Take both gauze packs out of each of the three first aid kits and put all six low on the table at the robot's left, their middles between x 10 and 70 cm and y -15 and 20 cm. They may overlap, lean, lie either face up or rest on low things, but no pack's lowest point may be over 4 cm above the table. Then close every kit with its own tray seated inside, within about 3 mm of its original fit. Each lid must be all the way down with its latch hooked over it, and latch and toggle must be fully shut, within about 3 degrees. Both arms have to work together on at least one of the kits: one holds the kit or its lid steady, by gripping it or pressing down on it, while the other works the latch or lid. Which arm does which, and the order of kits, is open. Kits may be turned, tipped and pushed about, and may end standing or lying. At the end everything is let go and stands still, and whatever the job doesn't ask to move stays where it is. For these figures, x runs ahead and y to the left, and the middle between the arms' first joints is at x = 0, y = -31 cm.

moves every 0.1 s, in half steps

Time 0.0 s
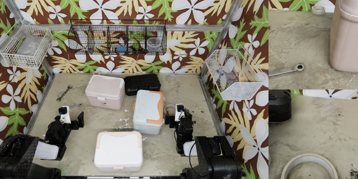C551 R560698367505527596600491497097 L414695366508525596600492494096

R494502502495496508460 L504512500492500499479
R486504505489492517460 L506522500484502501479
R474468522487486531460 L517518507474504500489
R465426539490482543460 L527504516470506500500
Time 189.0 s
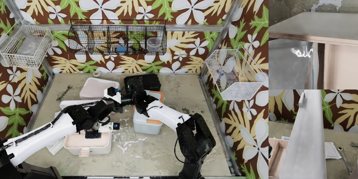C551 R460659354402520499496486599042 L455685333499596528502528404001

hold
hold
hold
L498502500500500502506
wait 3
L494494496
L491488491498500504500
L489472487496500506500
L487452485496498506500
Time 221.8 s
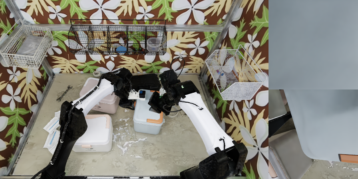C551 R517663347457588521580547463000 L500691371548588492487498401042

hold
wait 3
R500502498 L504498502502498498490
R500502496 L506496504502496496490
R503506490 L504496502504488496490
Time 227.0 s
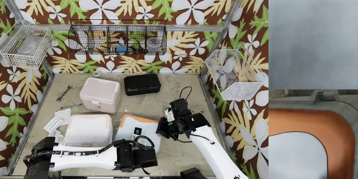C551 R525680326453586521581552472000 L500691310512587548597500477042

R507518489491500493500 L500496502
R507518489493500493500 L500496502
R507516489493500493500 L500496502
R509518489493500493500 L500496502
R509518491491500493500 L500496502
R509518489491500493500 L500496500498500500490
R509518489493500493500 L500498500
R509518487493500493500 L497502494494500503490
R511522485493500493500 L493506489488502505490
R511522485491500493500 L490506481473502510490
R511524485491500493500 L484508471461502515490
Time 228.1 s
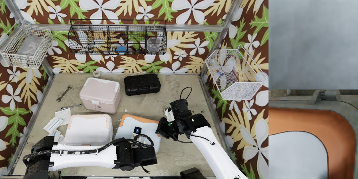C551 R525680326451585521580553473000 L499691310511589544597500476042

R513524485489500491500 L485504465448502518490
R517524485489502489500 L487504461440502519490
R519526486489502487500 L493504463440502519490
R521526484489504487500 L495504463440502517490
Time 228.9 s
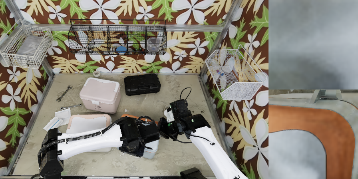C551 R524680326449583521579555473000 L498686309502600509597501475042

R523522488489504485500 L513516487482496505490
R523522488489504485500 L513518483486496503490
R521522488491504485500 L513516483488496503490
R521520488491504485500 L513514483490496501490
R521520488491504485500 L513514483490496501490
R521522488491504485500 L513514483488496501490
R521522488491504485500 L513514483488496501490
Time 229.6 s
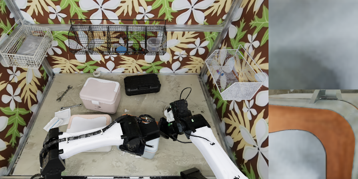C551 R524680326449583521579555473000 L498686309501600508597501475042

R521522488491504485500 L513514483488496501490
R521522488491504485500 L513514483490496501490
R521522488491504485500 L511514485492498501490
R521522488491504487500 L509514489494500500490
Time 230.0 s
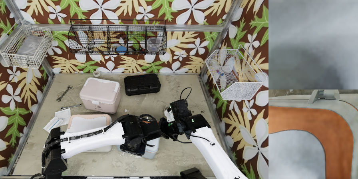C551 R524680326449584521579555473000 L498686309500600505597501477042

R519522488491504487500 L507514491
R519522488489504487500 L507514493
R519522488489504487500 L505514492
R519522488491504487500 L502514494
R519520488491504487500 L502512494
R519522488491504487500 L502512496
R519522488489504487500 L502512498
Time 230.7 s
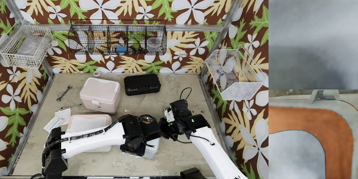C551 R524680326449584521579555473000 L498686308500600503597501477042

R519522488491504487500 L502510500
R519522488491504487500 L504504504
R519522488491504487500 L503498506
R519522488489504487500 L503494508
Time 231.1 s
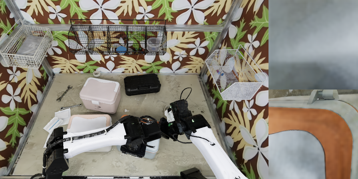C551 R524680326450584521580554473000 L498688307499600501598501478042

R519522488489502487500 L503492508
R519522488491502487500 L501492508
R519520488491502487500 L501492508
R517520487491504487500 L501492508
R519520488491504487500 L502494506
R519520488491504487500 L503494506
R519520488491504487500 L503494510508500499504
R519520488491504487500 L507492513510500497500
R519520488491504487500 L509492515519498493500
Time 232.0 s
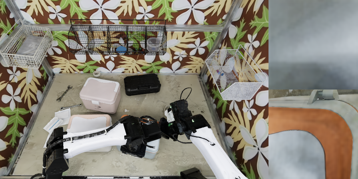C551 R524680326450584521580554473000 L498688307499600502598501478042

R517522487489504487500 L509490517527498490500
R517522489489502489500 L510490519539496487500
R515520489491502489500 L510484521545496484500
R515520489491502489500 L510478519554494482500
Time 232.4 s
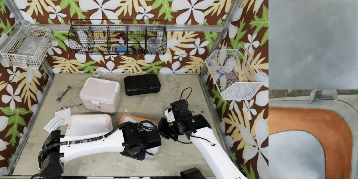C551 R525680326450584522580554473000 L499689307502599516598502478042

R515520489491502489500 L509474519558494479500
R515520489491502489500 L509470517562494477500
R513520489491502489500 L507468515564494477500
R513520489491502489500 L505466512564494477500
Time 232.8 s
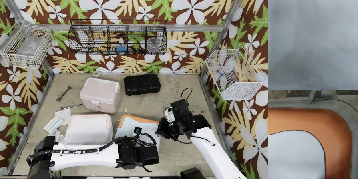C551 R525680326451584522580554473000 L499689307508590542598501479042

R513520489491502489500 L505466512566496475500
R515520489491502489500 L503466512564498477500
R515520489491502489500 L501466510562498477500
R515520489491502489500 L500468506556498480500
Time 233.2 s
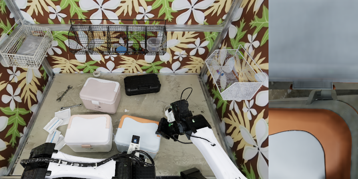C551 R525680326451584522580554473000 L499689306514573566598500479042

R513520489491502489500 L500470504554500480500
R513520489491502489500 L498472502545500484500
R515520489491502489500 L496476502541500487500
R515520491491502489500 L496478500531502490500
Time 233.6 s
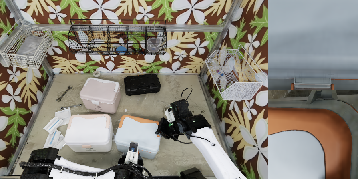C551 R525680326451584522580554473000 L499688306518557580598499478042

R515520489491502489500 L494484498527502494500
R513520489491502489500 L494490498516502497500
R515520489491502489500 L494492498510502499500
R515520489491502489500 L494496496506502500500
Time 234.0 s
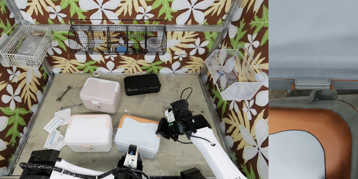C551 R525680326451584522580554473000 L499687306520551584597499478042

R515520489491502489500 L494496496
R513520489491502489500 L494496496
R513520489491502489500 L494496496
R513520489491502489500 L494496496
